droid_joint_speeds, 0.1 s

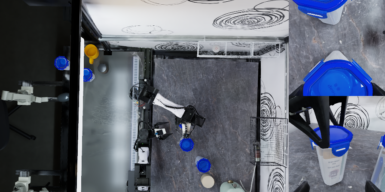R joints 90 113 45 50 71 17, 159 89 123, 95 31 -10, 31 -95 1, 73. L joints -26 88 75 -67 15 64, 254 130 158, 2 -31 -95, -100 2 -2, 86. Camera 23 256 2016, -1 2 -100, 100 2 -1

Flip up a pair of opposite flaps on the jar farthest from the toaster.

[0.00, 0.00, 0.00, 0.00, 0.00, 0.00, 0.24, 0.02, 0.13, 0.14, -0.14, 0.03, 0.38, 0.13]
